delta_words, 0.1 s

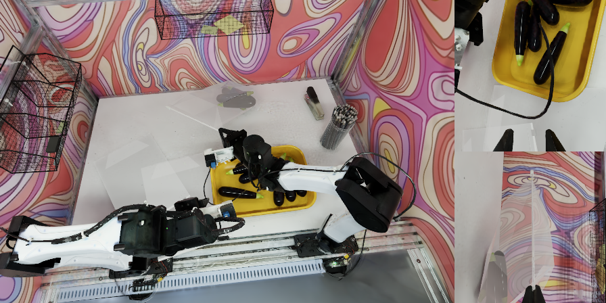R -33 661 462, -59 15 79, -4 -99 16, 2. L -73 654 208, 34 69 63, 31 55 -77, 24. Camera 865, -2 86 50, 100 3 0

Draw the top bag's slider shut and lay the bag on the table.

R up 18 away 27 tipaway 4 cw 17 tipleft 3 close 2 L left 7 down 22 near 17 tipaway 2 ccw 3 tipleft 2 open 1
